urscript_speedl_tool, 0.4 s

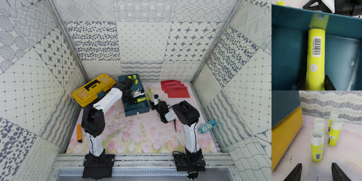R 157 853 581, -37 28 89, 92 0 38, 46. L 1 731 488, 46 87 17, 36 -1 -93, 24. Camera 901, 0 77 63, 100 0 0

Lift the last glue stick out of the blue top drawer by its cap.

speedl(in_tool([0.054, -0.005, -0.026, 0.01, 0.11, -0.19]), a=5) # right
rq_move(121) # right
speedl(in_tool([0.002, 0.008, -0.093, -0.01, 0.00, -0.01]), a=5) # left
rq_move(255) # left
